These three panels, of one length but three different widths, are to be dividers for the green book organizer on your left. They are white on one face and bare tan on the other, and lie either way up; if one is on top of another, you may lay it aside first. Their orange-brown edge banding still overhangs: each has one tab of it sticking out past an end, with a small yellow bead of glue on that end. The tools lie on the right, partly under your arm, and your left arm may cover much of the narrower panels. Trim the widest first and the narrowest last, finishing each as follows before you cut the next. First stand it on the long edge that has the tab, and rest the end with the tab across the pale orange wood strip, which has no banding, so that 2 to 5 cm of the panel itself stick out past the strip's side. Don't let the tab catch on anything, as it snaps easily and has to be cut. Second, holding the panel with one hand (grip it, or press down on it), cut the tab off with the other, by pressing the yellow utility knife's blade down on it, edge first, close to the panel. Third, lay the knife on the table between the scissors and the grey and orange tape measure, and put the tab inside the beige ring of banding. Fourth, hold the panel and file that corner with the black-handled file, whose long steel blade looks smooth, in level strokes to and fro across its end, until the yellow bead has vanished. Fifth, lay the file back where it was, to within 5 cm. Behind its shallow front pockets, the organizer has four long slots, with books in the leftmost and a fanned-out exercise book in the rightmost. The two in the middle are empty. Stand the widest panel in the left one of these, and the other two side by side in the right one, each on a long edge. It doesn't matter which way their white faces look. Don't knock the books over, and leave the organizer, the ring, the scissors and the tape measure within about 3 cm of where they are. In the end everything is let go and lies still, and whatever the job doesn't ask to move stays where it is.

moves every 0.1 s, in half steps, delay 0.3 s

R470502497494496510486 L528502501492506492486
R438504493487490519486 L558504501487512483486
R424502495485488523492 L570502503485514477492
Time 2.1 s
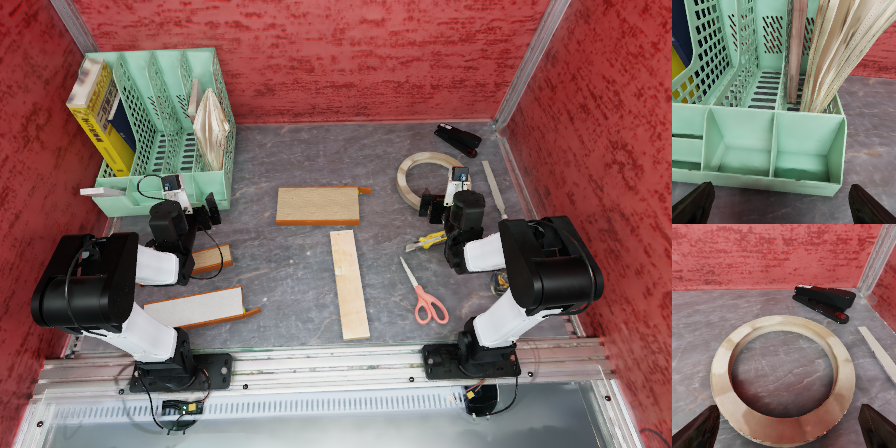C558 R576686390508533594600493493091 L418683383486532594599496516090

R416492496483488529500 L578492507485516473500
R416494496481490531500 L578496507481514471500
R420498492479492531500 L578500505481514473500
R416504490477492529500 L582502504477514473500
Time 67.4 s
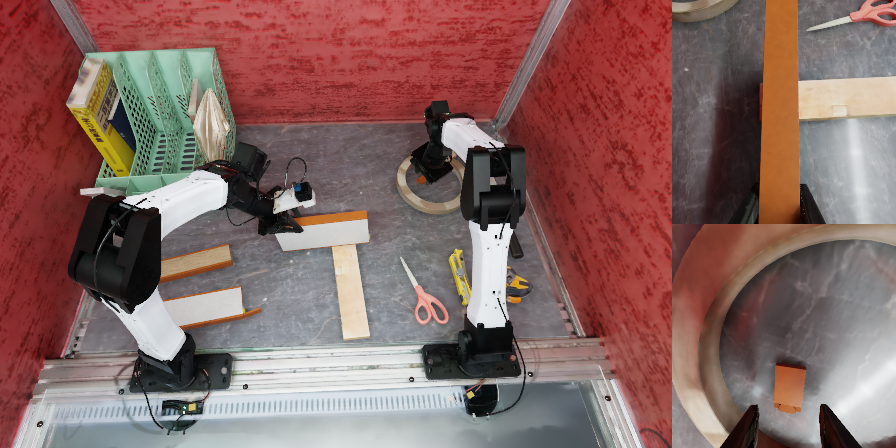C558 R570706417501598519560515422037 L488683364568573503506499400022

R548450458510474492500
R558470464514470493500
R557484474518462491500
R549490472518462491500
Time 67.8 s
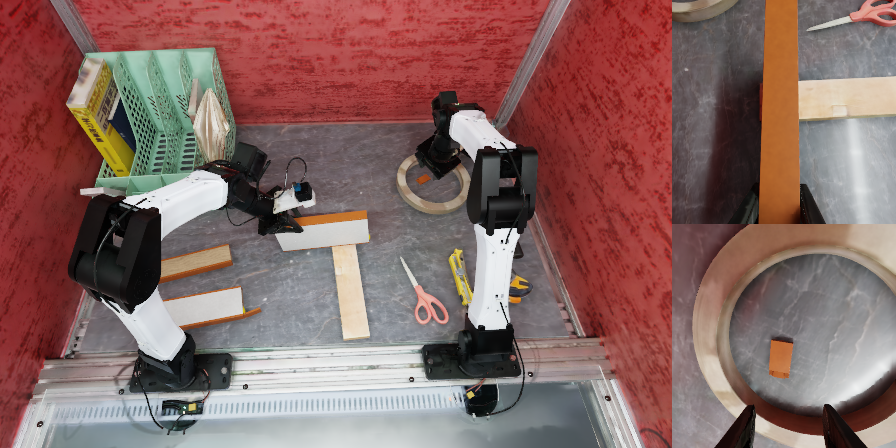C558 R573695412502598520565514425042 L488683364568573503506499400022

R553480476522460491500
R555472482527456489500
R547474486524460491500
R551474484525458487500
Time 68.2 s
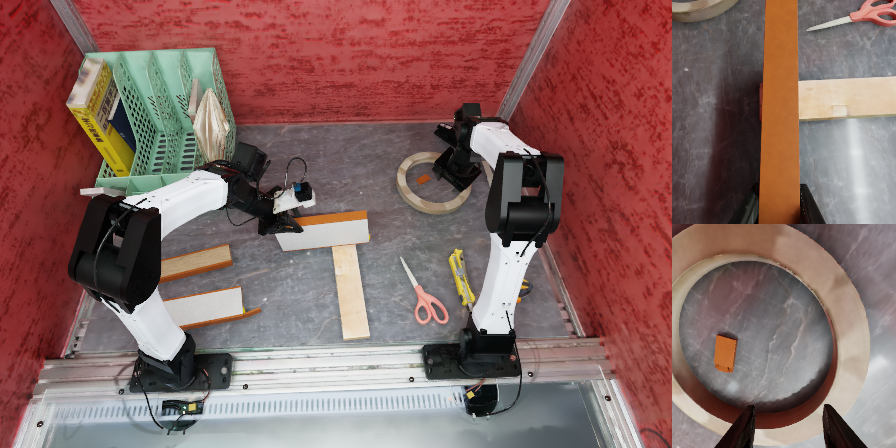C558 R583696403503598521575512435042 L488683364568573503506499400022

R553478482525454485500
R545482482523458487500
R551478480523458485500
R555478480525456481500
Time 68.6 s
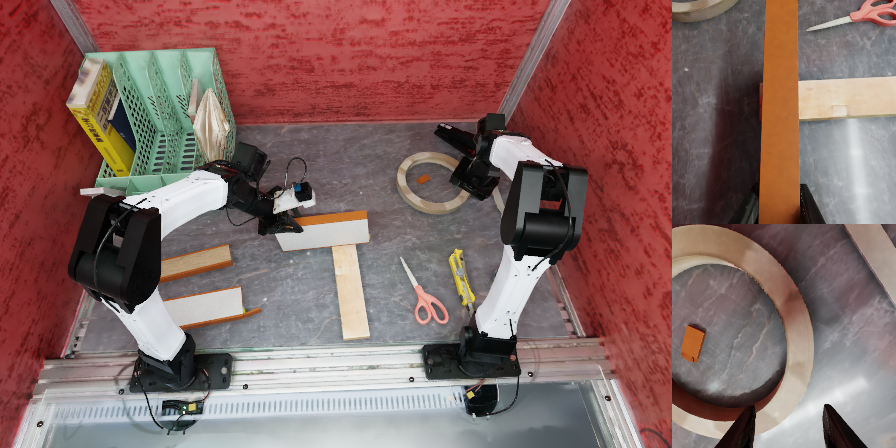C558 R593695396505596528585511449042 L488683364568573503506499400022

R545480484523460483500
R551478480523458481500
R553478482523454477500
R543480486521460481500
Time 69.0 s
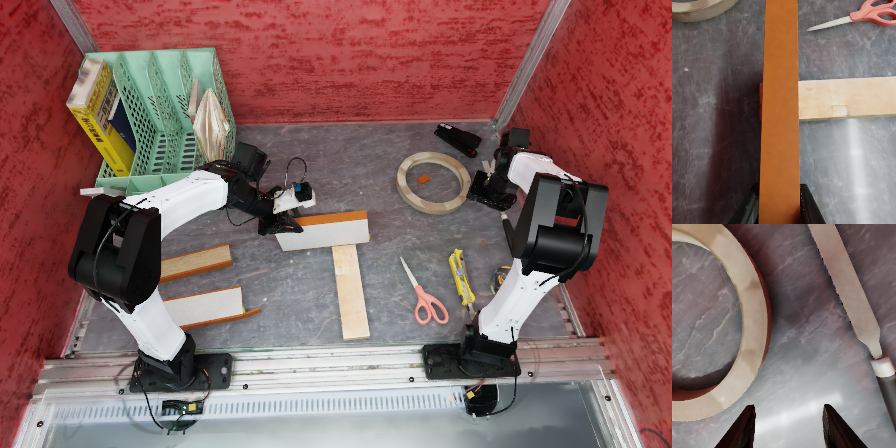C558 R602695388506594533593506464042 L488683364568573503506499400022

R545480484521462479500
R540480490521462479500
R539482488519464481500
R532480495517470483500
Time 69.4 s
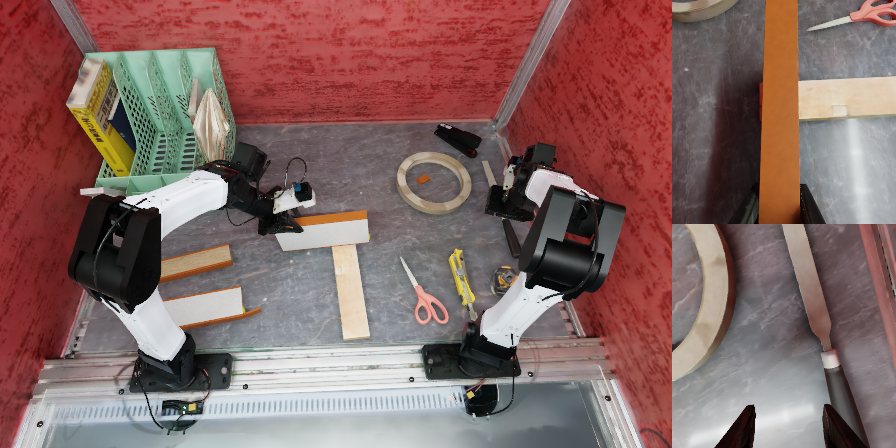C558 R611695381509592539598499479042 L488683364568573503506499400022

R524484503517472485500
R516490505517476489500
R514494505514478491500
R514492507514482493500
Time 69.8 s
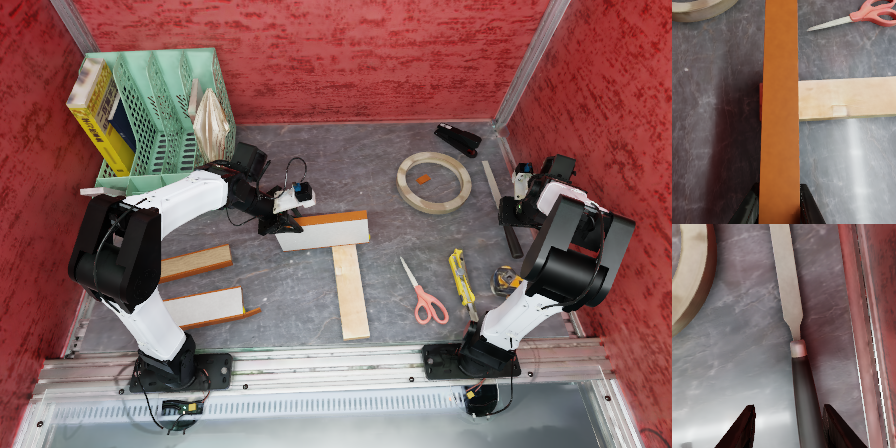C558 R617695376512590543599491492042 L488683364568573503506499400022

R512490511514484493500
R510490510514486493500
R510490508514486493500
R510490506514486495500
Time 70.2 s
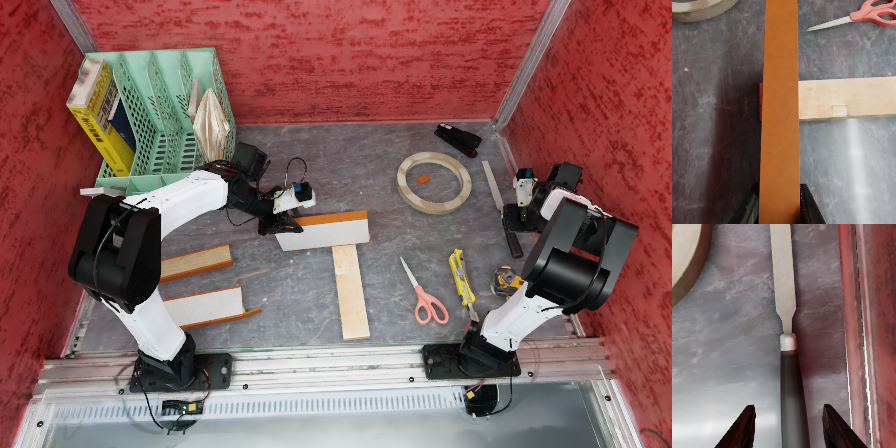C558 R620696374512589545599487499042 L488683364568573503506499400022

R508486510514490497500
R503484514514492497500
R499482518512492499500
R497482518512494499500
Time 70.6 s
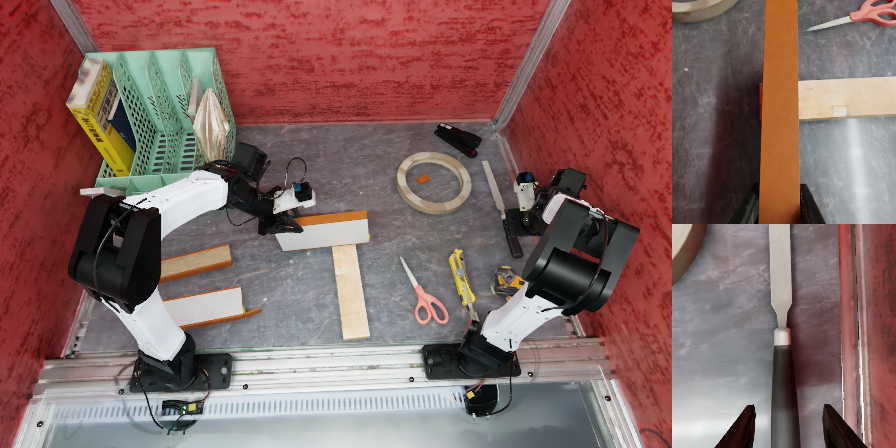C558 R622697373513588546599484503042 L488683364568573503506499400022

R497482518512494501500
R497482516512494501500
R499484514510496500500
R500490510508498500500
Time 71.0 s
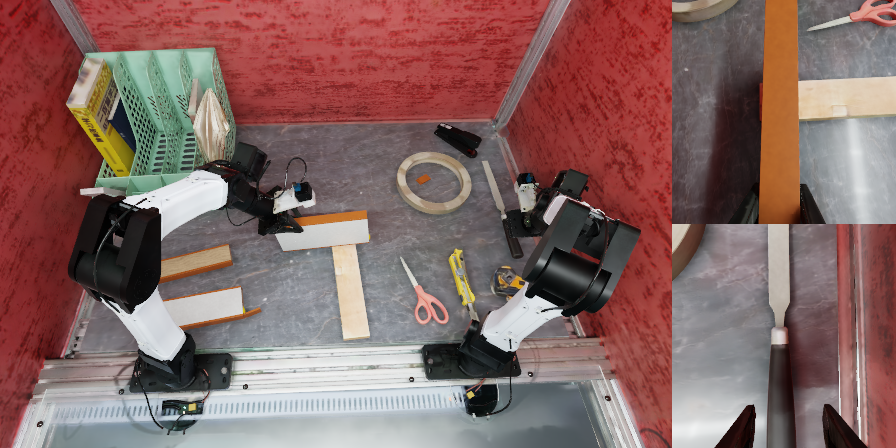C558 R622697373513587547599483504042 L488683364568573503506499400022

R500496504
hold
hold
hold
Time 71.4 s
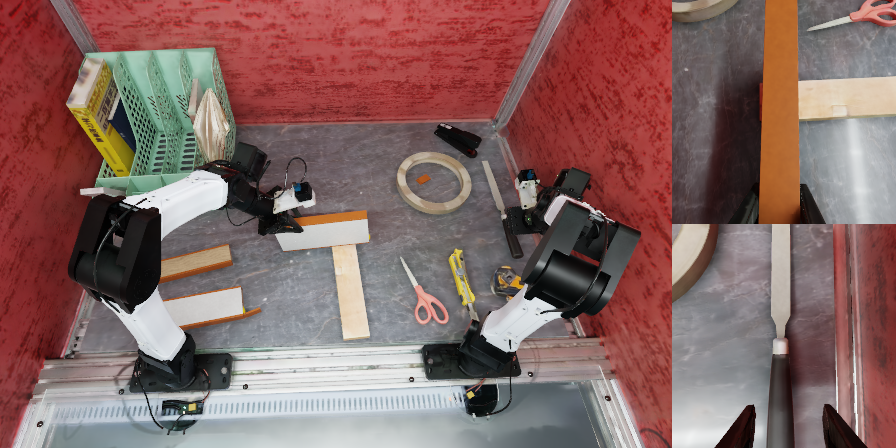C558 R622695375512585552598483505042 L488683364568573503506499400022

hold
R500524498
R502540500
R502544500
R504546502
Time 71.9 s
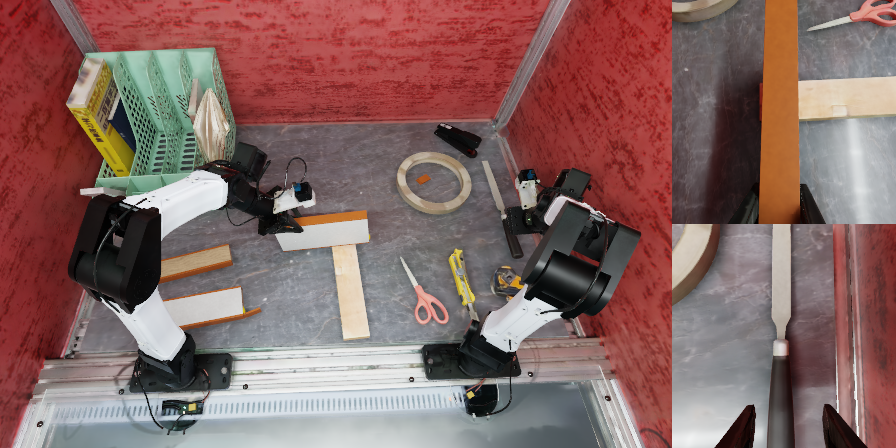C558 R622695375511585552598483505042 L488683364568573503506499400022

R504546502
R504544502
R504540502
R504536502
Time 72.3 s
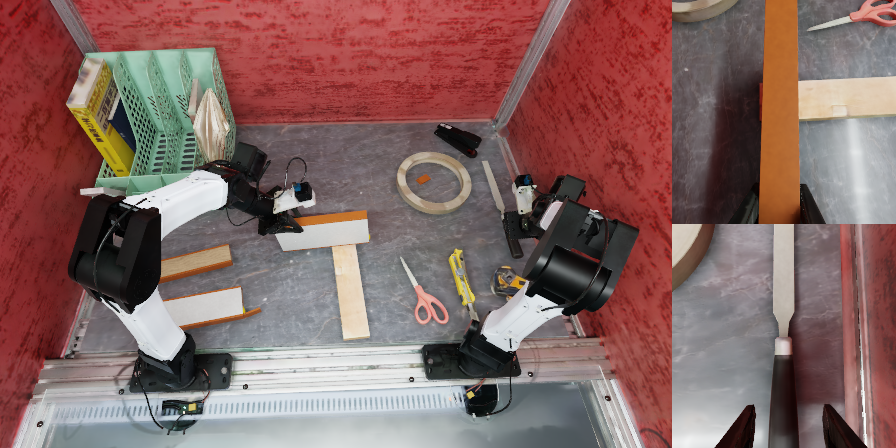C558 R622700374512584553598483505042 L488683364568573503506499400022

R502528502
R500528500
R500530500
R498536498
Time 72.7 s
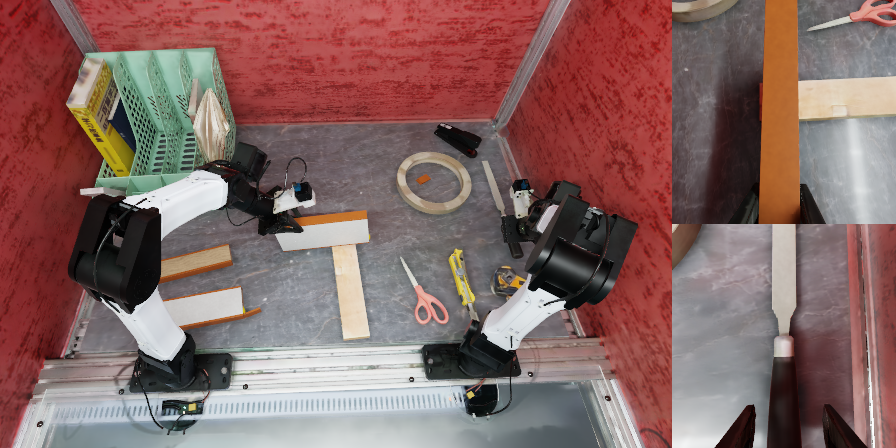C558 R622704374512584553598483505042 L488683364568573503506499400022

R498534498494502502500
R498528498494502502500
R498520500
R500518498
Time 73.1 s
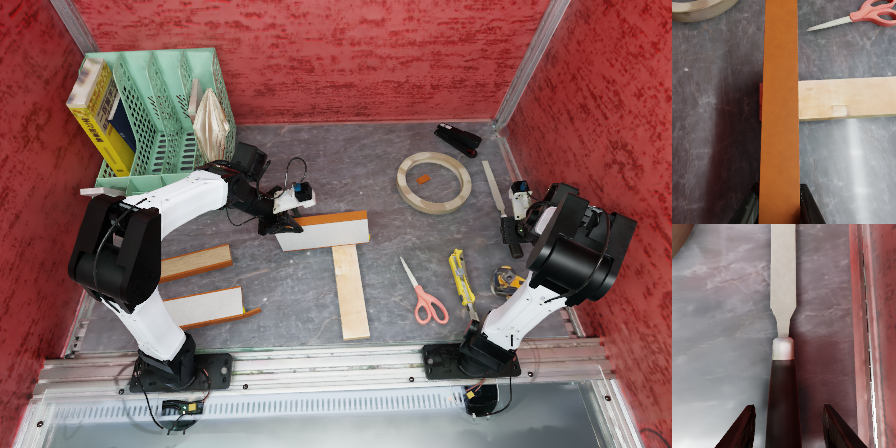C558 R622706375512584553598482505042 L488683364568573503506499400022

R500520496
R500520496494502502500
R500518496
R502510498
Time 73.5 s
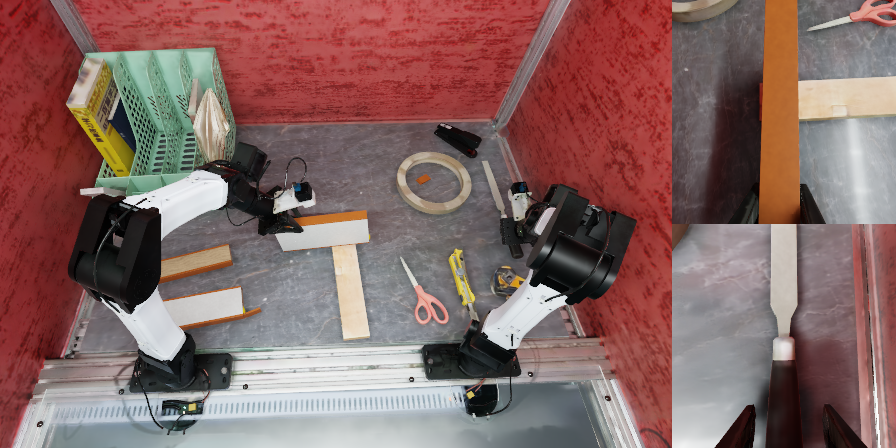C558 R622707375512584554598482505042 L488683364568573503506499400022

R500508498
R500506496
R500506496
R498506496
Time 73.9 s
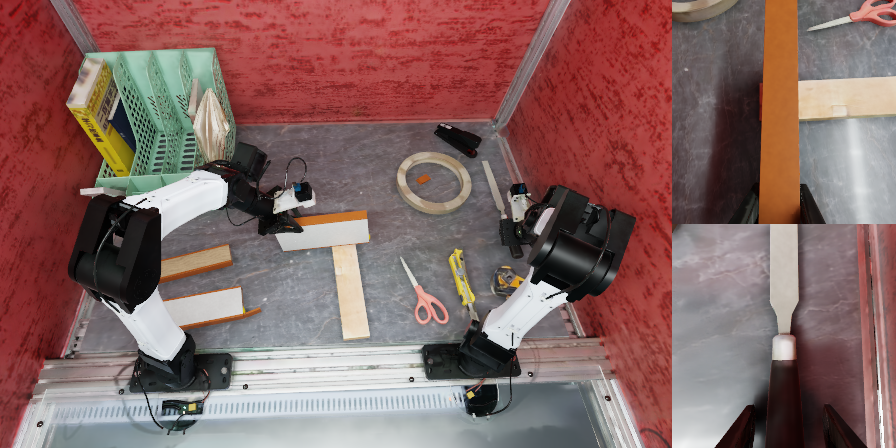C558 R623708375512584553598483505042 L488683364568573503506499400022

R498506496
R498506496
R496506496
R496506496
R496506496
R496506496
R496506496498500502460
R496506494498500502460
R500502494498500500479
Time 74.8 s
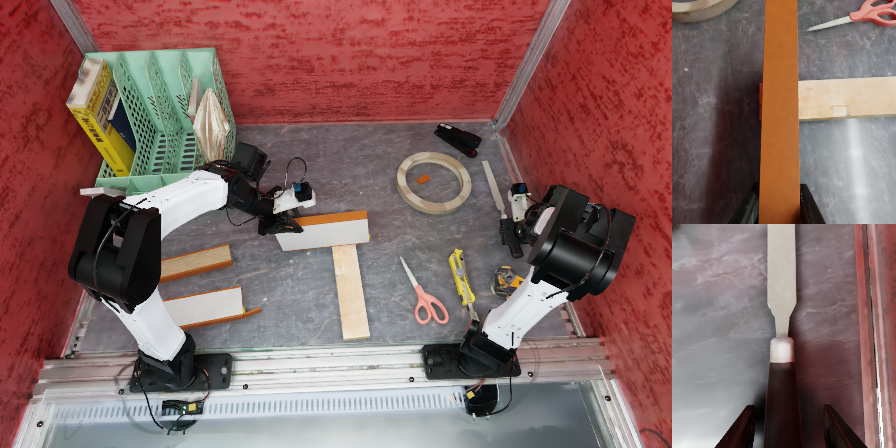C558 R623708375513584553598483504042 L488683364568573503506499400022

R500502494498500500479
R500502494498500500479
R496456490
R495410486
R495366488
R498334494
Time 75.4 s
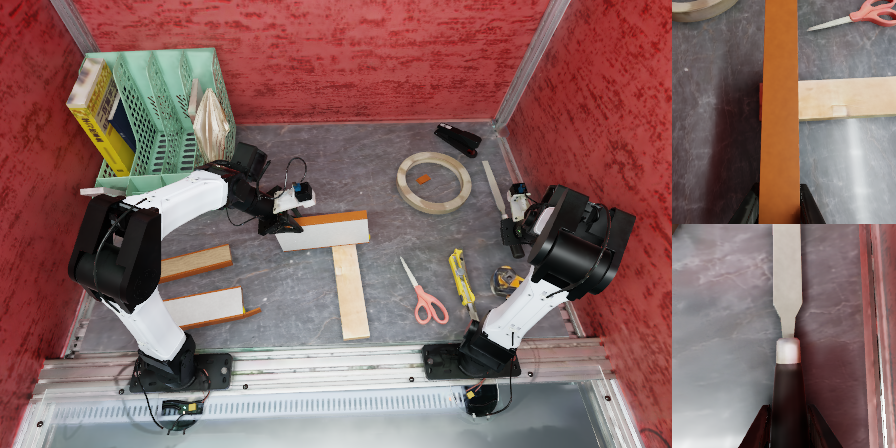C558 R622708375512584553599483505022 L488683364568573503506499400022

R482336501510498496490
R460356498510498498490
R429406485508498502490
R413440480506498504490
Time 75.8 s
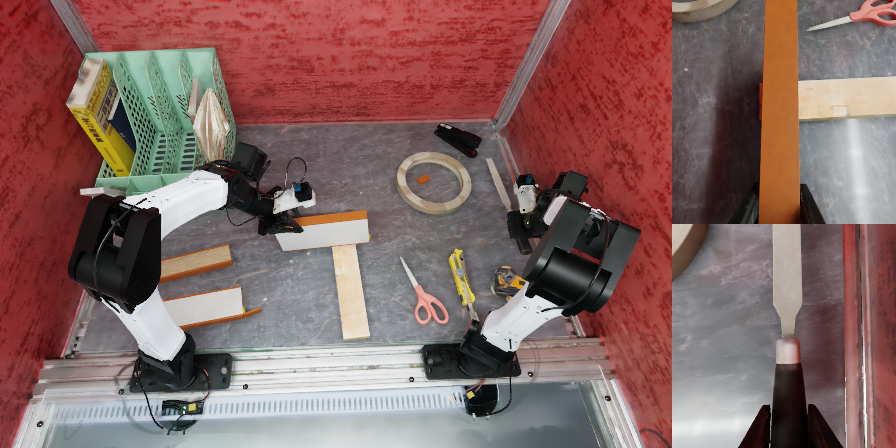C558 R622695372511587547599485504022 L488683364568573503506499400022

R411456480508500504490
R440464487510504502490
R442464487512506503490
R440462491516506501490
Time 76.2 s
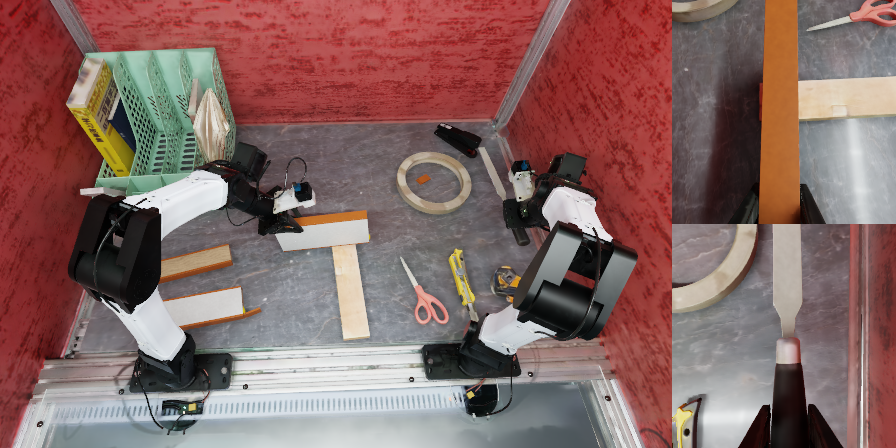C558 R611685370509589545599486507022 L488683364568573503506499400022

R425460487516504501490
R444460494518504501490
R448460494518508503490
R442464489518508503490
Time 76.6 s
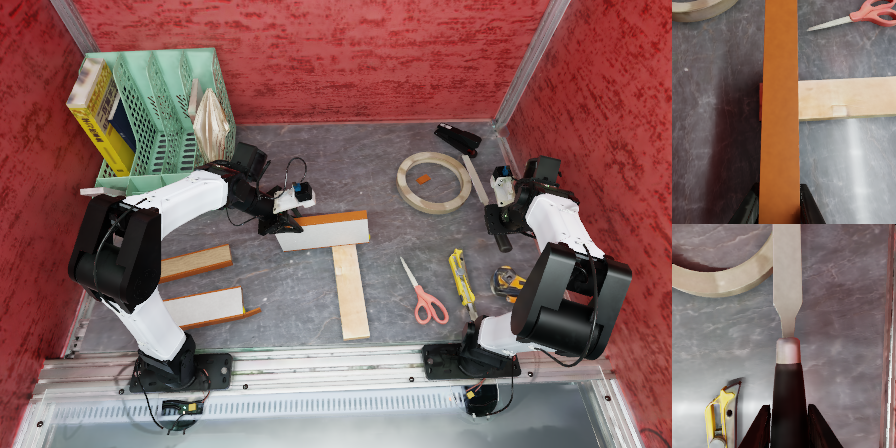C558 R599685365507590542599489508022 L488683364568573503506499400022

R427466483518506503490
R444464492518506503490
R448466492520510505490
R444468492520510505490
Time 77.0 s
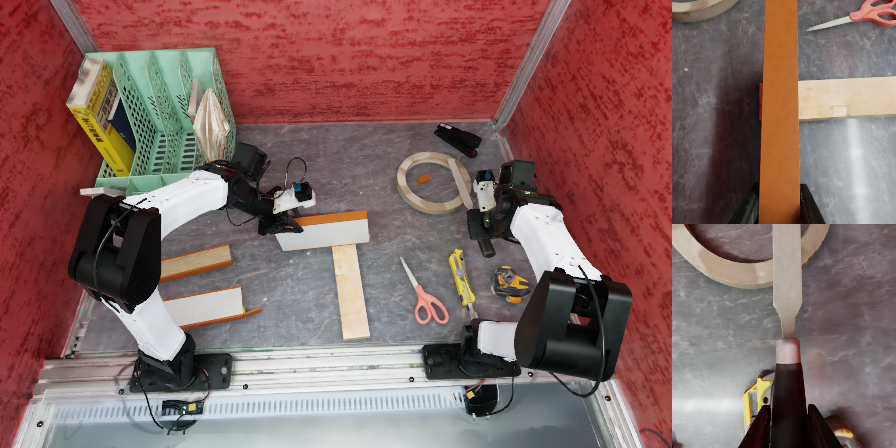C558 R589684361506591542599489509022 L488683364568573503506499400022

R429470483520508505490
R444466492520508507490
R450466492520512507490
R446468488520514509490
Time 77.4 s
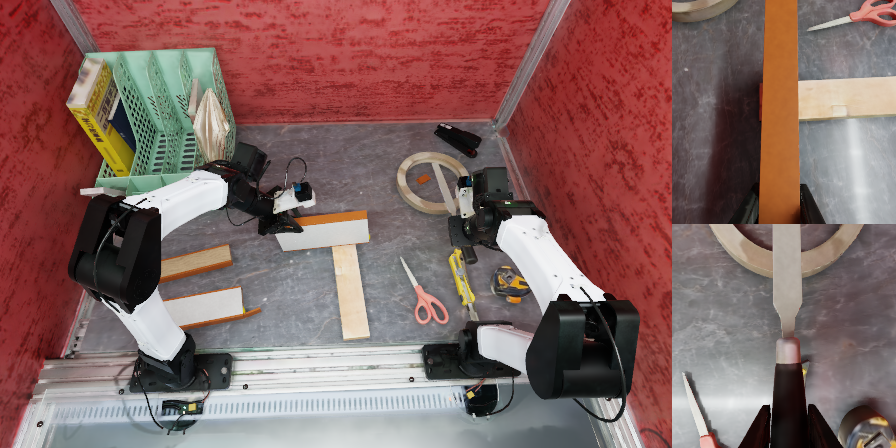C558 R578684357505590542599490510022 L488683364568573503506499400022

R431470479520510509490
R450470488520510509490
R465470478516514509490
R468472465512516509490
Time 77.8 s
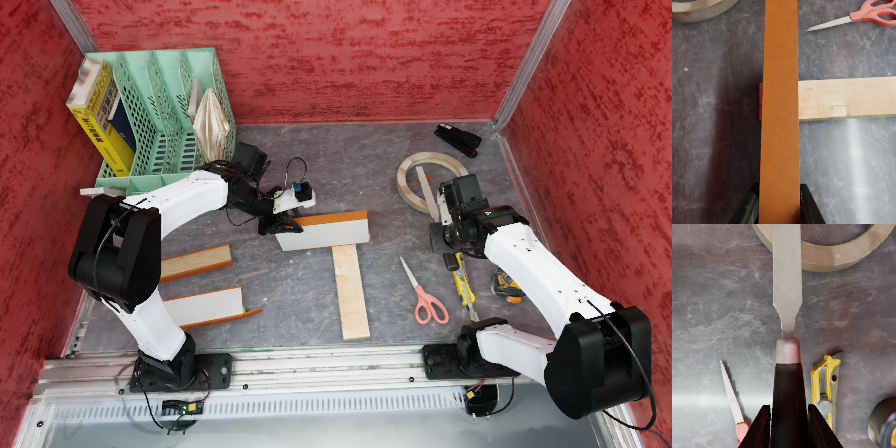C558 R567684352504590543599490511022 L488683364568573503506499400022

R458472450510514508490
R459474438510512508490
R469474435510516508490
R473474433510518508490
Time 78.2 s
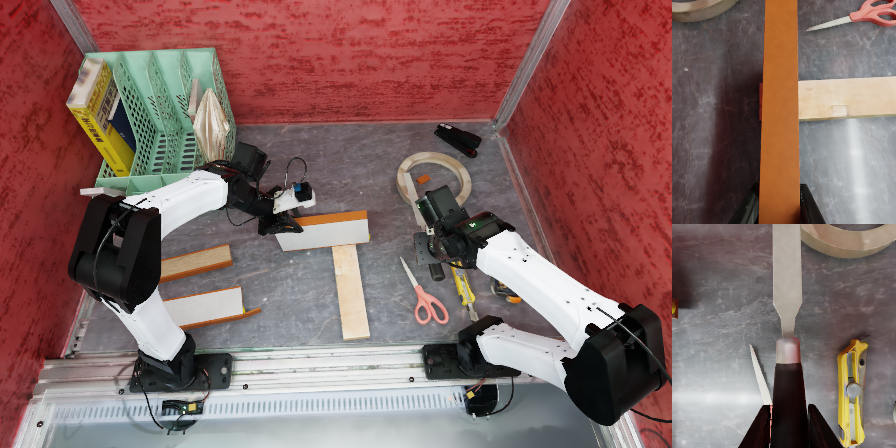C558 R558683346503590543599491511022 L488683364568573503506499400022

R488476457512520509490
R488476457514520509490
R482474453520518509490
R471474439522512509490
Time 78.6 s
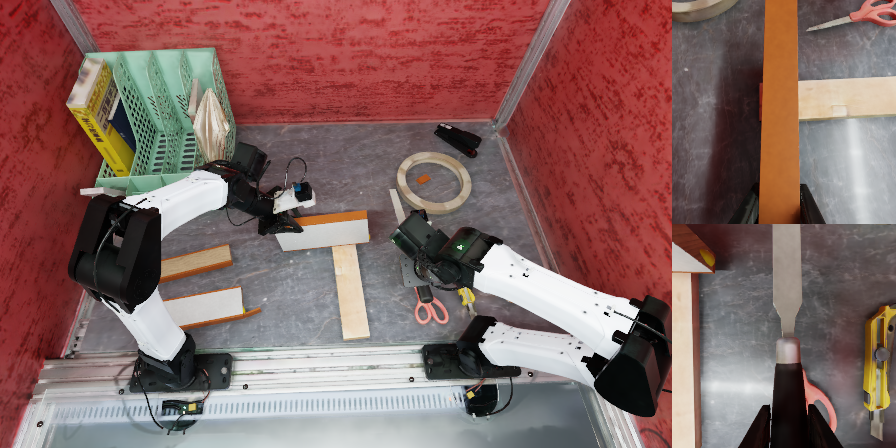C558 R551683333503591541599491513022 L488683364568573503506499400022

R482474461520516511490
R487492473519520513490
R485504481521520515490
R483506483519514513490
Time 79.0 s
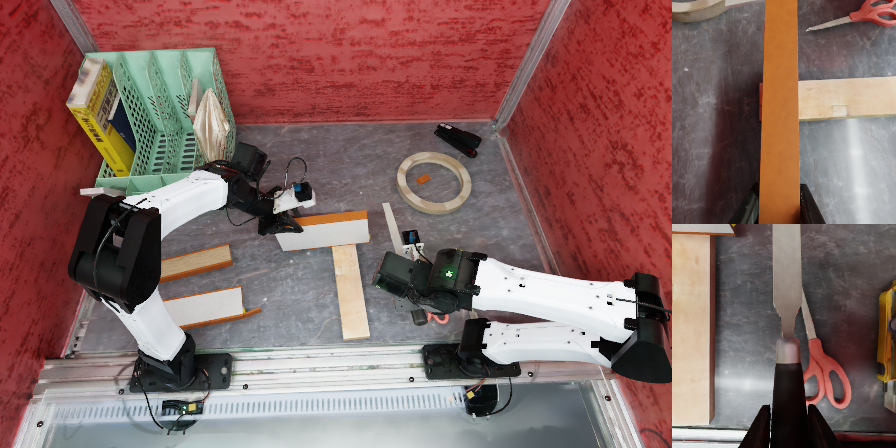C558 R546683322504590543598488515022 L488683364568573503506499400022

R484518497515514513490
R481518511513514515490
R477518515511510515490
R479508515511506515490
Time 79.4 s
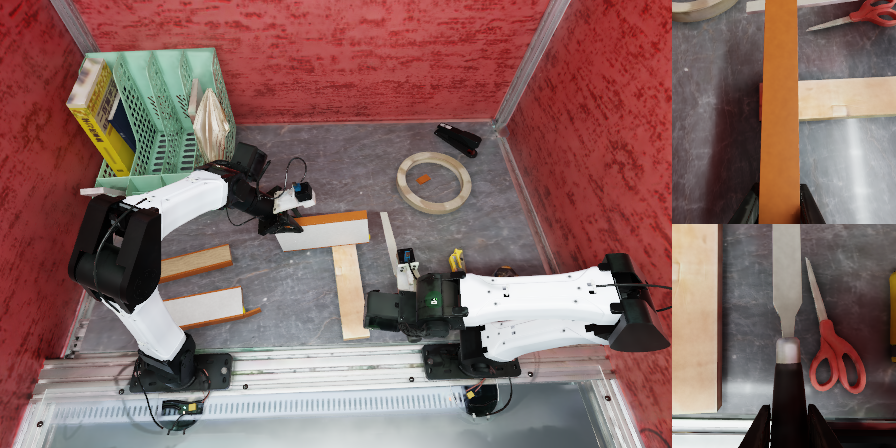C558 R544686315506588547599488511022 L488683364568573503506499400022

R477504513509504516490
R479502513509502514490
R479504513509502512490
R481502511510502510490
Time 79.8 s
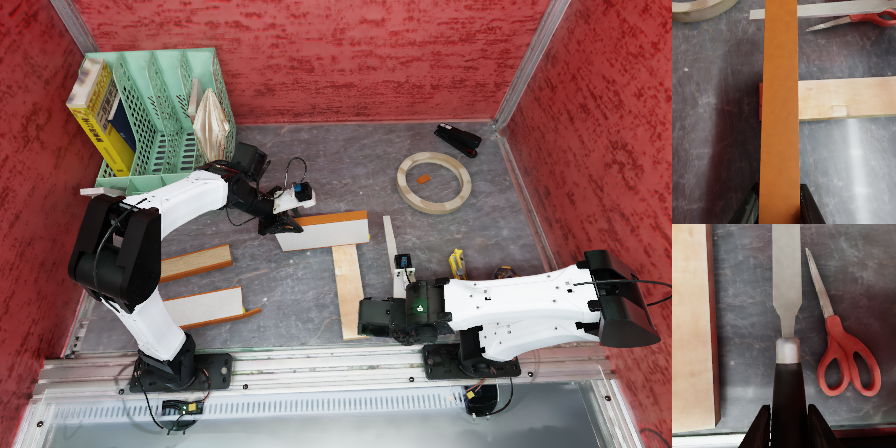C558 R542691316508588548599488506022 L488683364568573503506499400022

R481502511510502510490
R481500511510502510490
R483498511510502510490
R487494511510500510490
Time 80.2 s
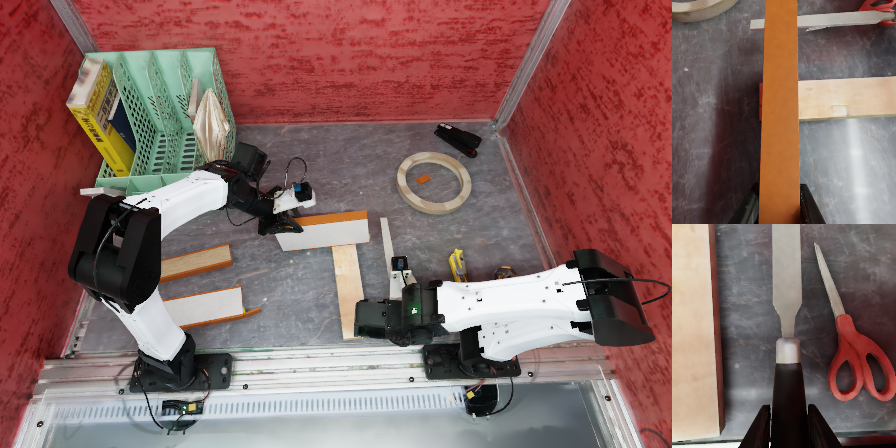C558 R541694316507588548599489505022 L488683364568573503506499400022

R489488512510500510490
R493486512510500510490
R493486512510500510490
R493484512510500508490
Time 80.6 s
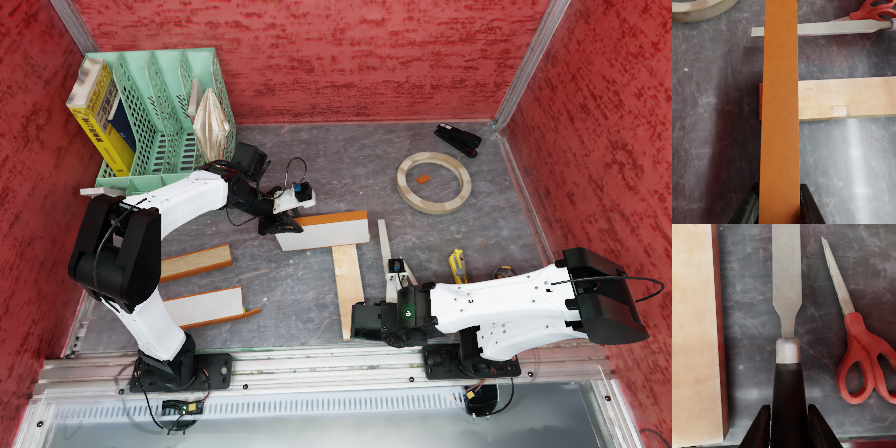C558 R539696316507588548599490505022 L488683364568573503506499400022

R496486510508500508490
R496488508506500506490
R496492506
hold
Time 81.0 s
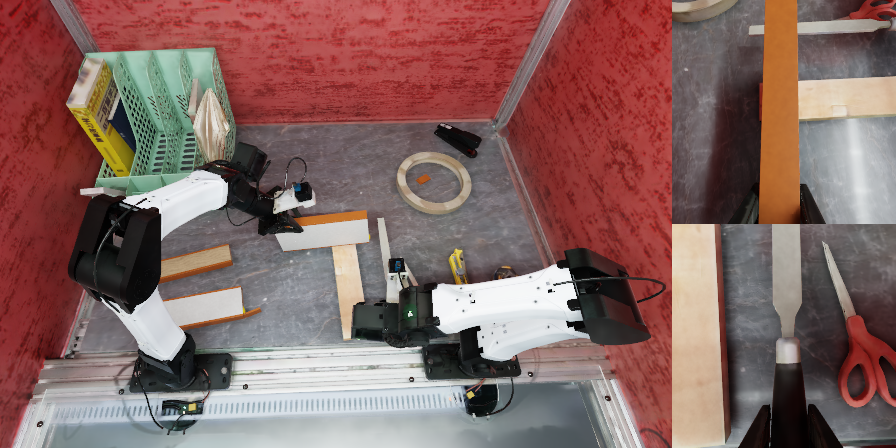C558 R539696316505587550599491505022 L488683364568573503506499400022

hold
hold
hold
R490508500
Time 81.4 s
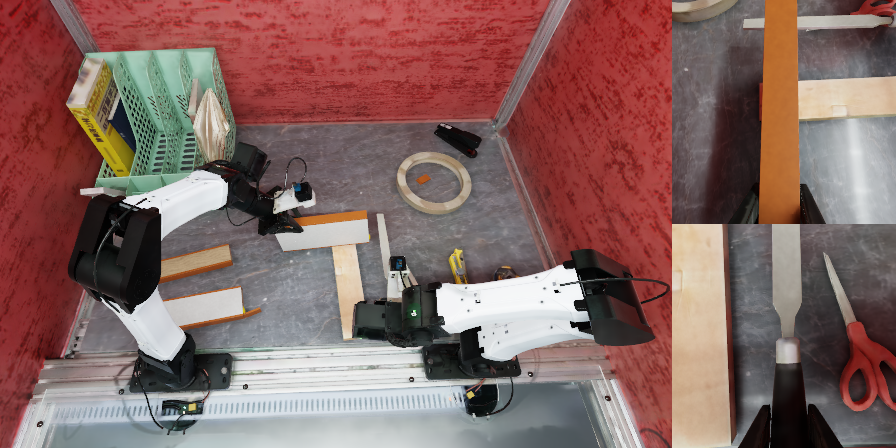C558 R539694317503586552600493505022 L488683364568573503506499400022

R482516499
R472520499
R464518498500500504490
R454508496500496508490
R444498496499490512490
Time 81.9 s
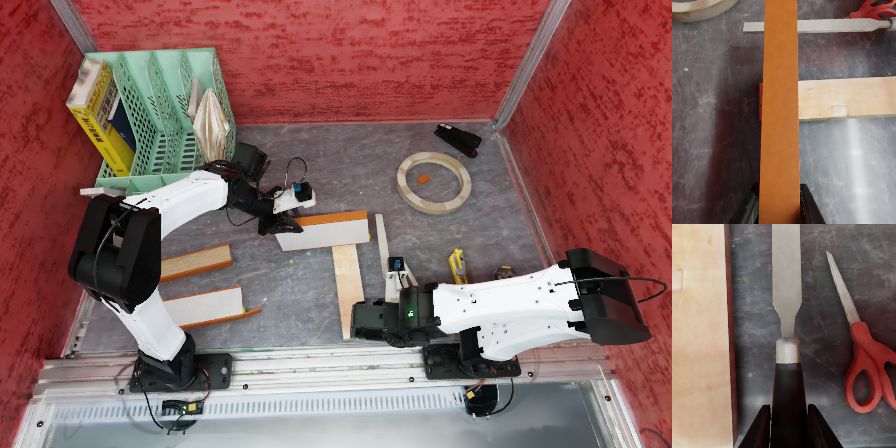C558 R538696317504586552600493505022 L488683364568573503506499400022

R452494506500488506490
R463492516500488496490
R467490529500486490490
R464490534501486488490
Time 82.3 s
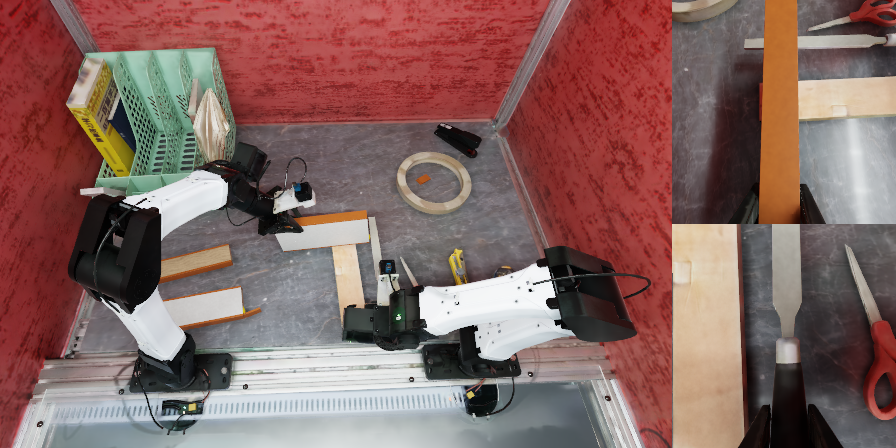C558 R534698317503585552600493506022 L488683364568573503506499400022

R464490538501486486490
R466490543501488484490
R491490528501498488490
R517492513500506494490
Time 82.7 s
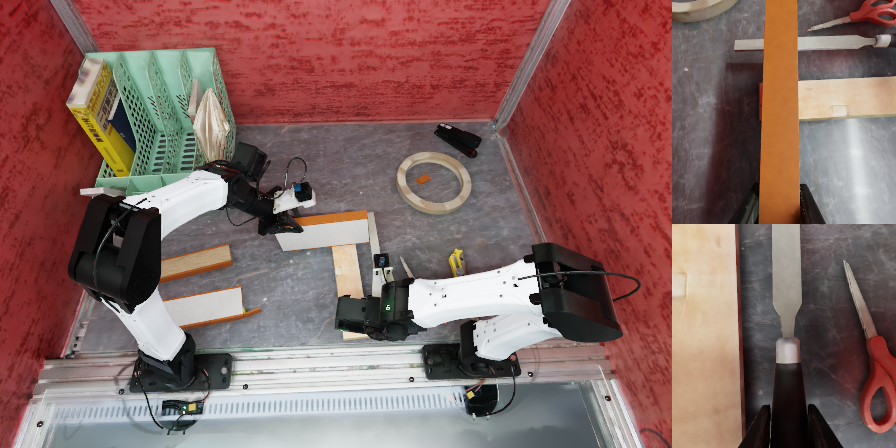C558 R533698321509585552599485506022 L488683364568573503506499400022

R527492483500506508490
R532490463499504518490
R530496451499504522490
R520502447497504522490
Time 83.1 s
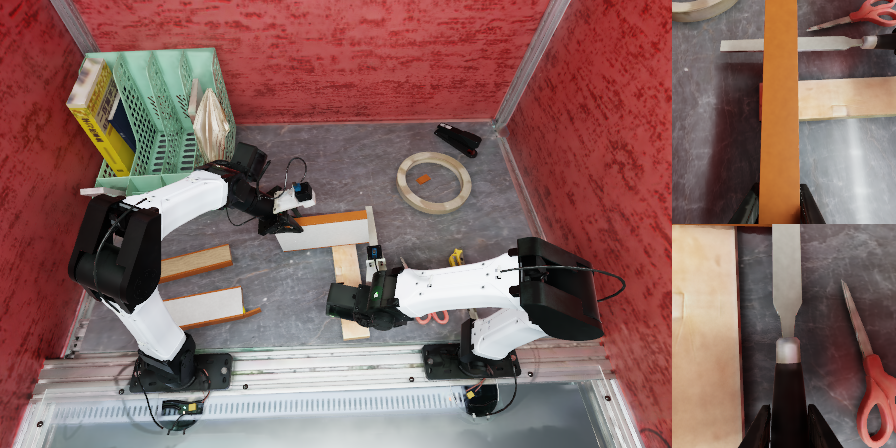C558 R533698325514584552598481506022 L488683364568573503506499400022

R504514464495506514490
R491520480496506506490
R470516489496500506490
R452510488496492508490
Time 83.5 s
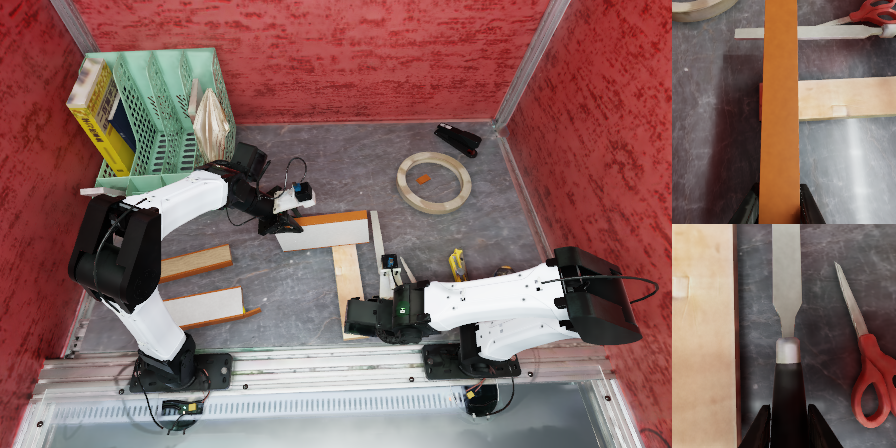C558 R536696319503584554599492507022 L488683364568573503506499400022

R456502500496488504490
R464498510496488496490
R471496523497488488490
R471494531497488486490
